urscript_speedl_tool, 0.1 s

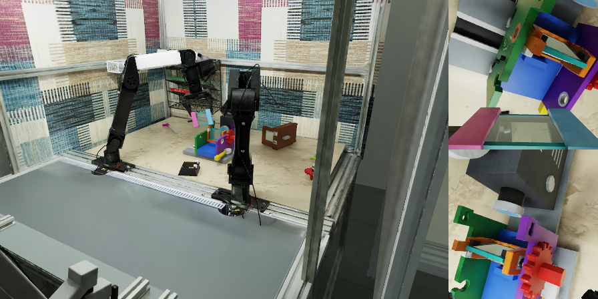R 46 393 1321, -20 69 70, 85 47 -22, 93. L -102 365 1355, 22 97 -4, 97 -22 -8, 87. Camera 576, 0 37 93, 100 0 0

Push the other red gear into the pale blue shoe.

speedl(in_tool([-0.010, 0.015, -0.002, -0.07, -0.01, 0.03]), a=5) # right
rq_move(0) # right
speedl(in_tool([0.000, 0.000, 0.000, 0.00, 0.00, 0.00]), a=5) # left
rq_move(54) # left
